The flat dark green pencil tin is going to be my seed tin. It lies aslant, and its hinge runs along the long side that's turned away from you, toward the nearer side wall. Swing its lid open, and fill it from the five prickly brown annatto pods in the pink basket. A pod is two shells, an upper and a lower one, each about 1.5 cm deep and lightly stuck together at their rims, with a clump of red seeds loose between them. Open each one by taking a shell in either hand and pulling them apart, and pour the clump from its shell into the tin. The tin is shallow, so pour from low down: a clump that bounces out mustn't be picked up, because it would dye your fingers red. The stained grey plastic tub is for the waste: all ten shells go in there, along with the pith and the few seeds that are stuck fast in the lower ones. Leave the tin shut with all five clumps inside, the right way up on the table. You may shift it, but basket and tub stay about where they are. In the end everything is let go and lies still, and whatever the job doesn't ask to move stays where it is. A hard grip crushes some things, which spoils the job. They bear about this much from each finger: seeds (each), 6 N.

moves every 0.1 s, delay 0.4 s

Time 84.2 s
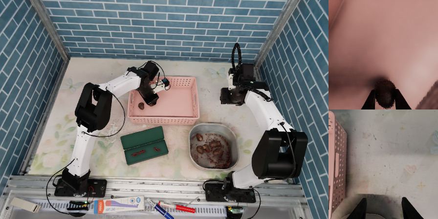C559 R574683380496587549600502506048 L489716392525596514554498416028

R431485496538470511500 L498463488486470495500
R434482496537472511500 L502452489483455491500
R437479495537473512500 L503449488479445489500
R441477494535475512500 L503451482476437488500
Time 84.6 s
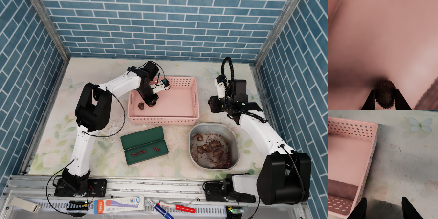C559 R558684375477572566596504529048 L489715391524596512556496417028

R445477492534476512500 L505452478474433487500
R449480490532477511500 L505459469471431489500
R452481487531478511500 L507458463470431489500
R455482486529480511500 L510454459471431490500
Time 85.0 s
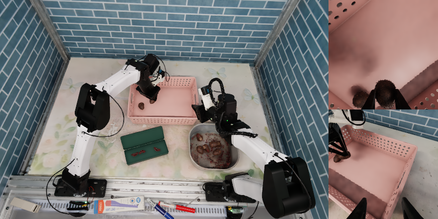C559 R539684372452547574584500555048 L490704390526596509583483446028

R456483484528481510500 L512452456472432491500
R460488484523484509500 L513456458474440493500
R463492484519486508500 L511463461476448494500
R473494485513490506500 L507473469481462496500
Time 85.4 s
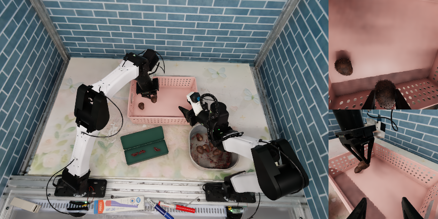C559 R524683370433525570570492571048 L491696384528596503595471514028

R480494488509493504500 L505477477487474497500
R489491492507496504500 L503480482492484497500
R493493495506498503500 L502482486496491498500
R496497497504498502500 L501482488498495498500
